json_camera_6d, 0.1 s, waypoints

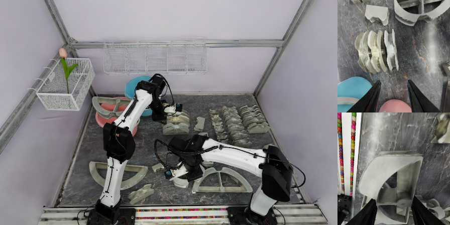R 92 276 776, -1 65 76, -36 -71 60, 59. L -20 30 889, 33 54 78, -8 84 -54, 52. Camera 864, 0 -64 -77
{"right": {"position": [0.092, 0.276, 0.776], "rotation": [-0.933, 0.264, -0.244, -0.360, -0.711, 0.604], "gripper": 0.059}, "left": {"position": [-0.020, 0.030, 0.889], "rotation": [0.940, -0.122, -0.320, -0.077, 0.835, -0.545], "gripper": 0.052}}

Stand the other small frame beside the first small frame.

{"right": {"position": [0.128, 0.247, 0.763], "rotation": [-0.969, 0.149, -0.199, -0.243, -0.742, 0.625], "gripper": 0.018}, "left": {"position": [-0.019, 0.028, 0.860], "rotation": [0.888, -0.041, -0.458, -0.184, 0.881, -0.436], "gripper": 0.062}}
